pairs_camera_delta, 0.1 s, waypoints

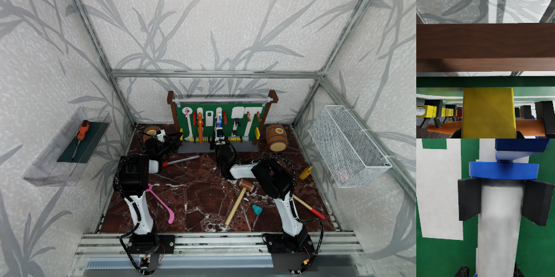R 52 -33 929, -9 -83 55, 100 -8 4, 34. L -149 -11 934, 69 -56 46, 1 -63 -78, 36. Camera 883, 1 -64 -77

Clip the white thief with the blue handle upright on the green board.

R: position x=+3 y=+1 z=-18 rotation rx=+1.8 ry=-0.5 rz=+0.8 grip=+1 | L: position x=-1 y=+2 z=-2 rotation rx=-0.2 ry=+0.5 rz=+0.6 grip=+22
